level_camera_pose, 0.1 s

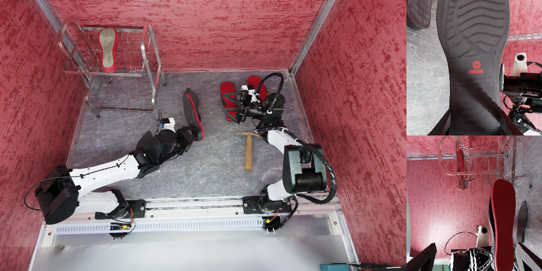R 99 700 502, -95 1 31, 0 100 -2, 94. L -26 759 399, 65 37 67, 36 -92 16, 50. Camera 955, 1 89 46, 100 -1 0
R525675375405501531500600498094 L493690350565537567536408516050

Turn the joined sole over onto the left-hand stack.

R525675375405501531500600498095 L499675354572505569505400502034
